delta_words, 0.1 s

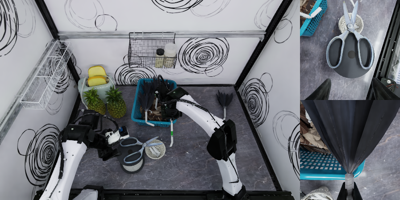R 111 771 511, 8 96 28, 99 -10 4, 9. L -149 709 308, 50 85 17, 33 -1 -94, 66. Camera 929, 0 78 63, 100 0 0

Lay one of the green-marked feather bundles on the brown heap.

R left 15 down 19 away 11 ccw 1 tipleft 3 close 9 L right 0 tipaway 0 close 1
